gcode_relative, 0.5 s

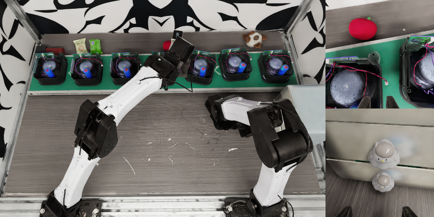R 297 -361 53, 16 -88 -44, -99 -17 -3, 50. L 504 -54 126, 65 -11 -75, -19 -98 -2, 16. Camera -17 -20 881, 41 2 -91, -1 -100 -2

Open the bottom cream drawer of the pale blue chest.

T1 G91 G1 X-0.3 Y0.4 Z-0.1 A0.1 B0.0 C0.3 S50.7
T2 G91 G1 X0.0 Y0.0 Z0.0 A0.0 B0.0 C0.0 S16.5
